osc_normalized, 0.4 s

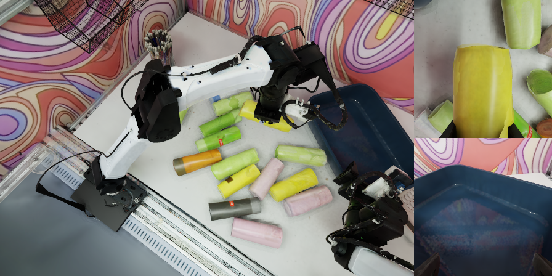R 400 -293 91, 95 -3 -32, -5 -100 -7, 92. L 398 18 126, 12 -13 -98, -97 -22 -9, 38. Camera 42 -5 699, 32 22 -92, 55 -84 -1

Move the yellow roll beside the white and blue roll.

[0.000, 0.000, 0.000, 0.000, 0.000, 0.000, -1.00, -0.001, -0.001, 0.001, 0.002, 0.003, 0.000, 1.00]
